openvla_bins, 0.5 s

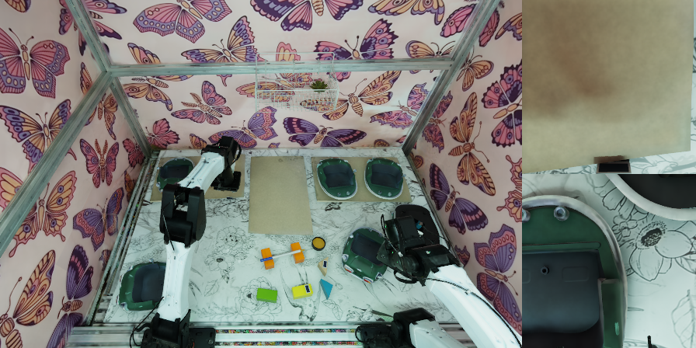R 390 245 802, 23 24 94, 82 47 -32, 44. L -123 57 1034, 2 47 88, 99 8 -7, 40. Camera 883, -2 -63 -77

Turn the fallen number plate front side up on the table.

128 128 128 128 128 128 118 128 127 128 128 128 128 105
